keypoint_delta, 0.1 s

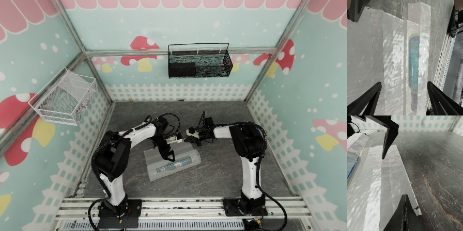R 84 782 424, -90 43 -6, -7 0 100, 0. L -18 738 311, 48 83 -29, 29 -46 -84, 91. Camera 796, 0 77 63, 100 0 0

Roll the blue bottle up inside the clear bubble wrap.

R504505499505511505506511505 L497479498505501502502500512
